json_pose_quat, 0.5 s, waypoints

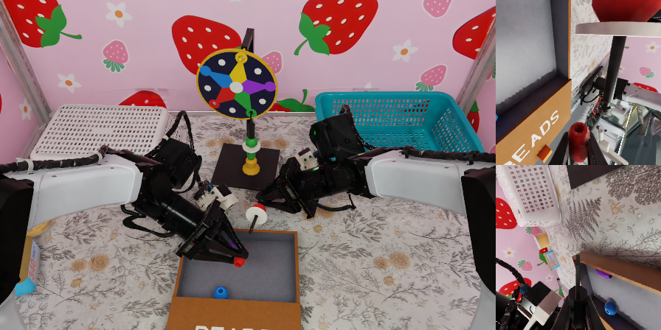R 355 -29 122, 17 79 -59, -29 -53 -79, 14. L 225 22 131, -32 -81 -50, 4 -53 84, 17. Camera -119 0 714, 69 1 -73, 1 -100 0
{"right": {"position": [0.355, -0.029, 0.122], "rotation": [0.452, -0.875, 0.172, -0.009], "gripper": 0.014}, "left": {"position": [0.225, 0.022, 0.131], "rotation": [0.479, 0.863, -0.060, -0.150], "gripper": 0.017}}

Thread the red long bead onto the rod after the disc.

{"right": {"rotation": [0.452, -0.876, 0.168, -0.008], "gripper": 0.000}, "left": {"position": [0.240, 0.016, 0.142], "rotation": [0.499, 0.853, -0.068, -0.140], "gripper": 0.011}}
